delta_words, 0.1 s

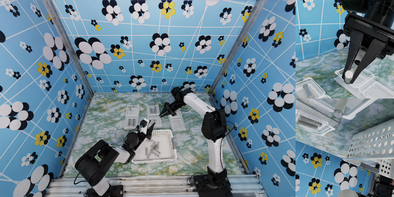R 101 719 476, -74 63 -24, 50 28 -82, 11. L 31 694 402, 60 -2 80, 80 -4 -60, 31. Camera 878, 1 75 66, 100 -1 0

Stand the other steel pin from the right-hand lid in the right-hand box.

R left 8 up 21 near 7 tipnear 1 cw 1 tipleft 3 close 11 L right 11 down 3 away 9 tipnear 1 cw 1 tipleft 1 open 1
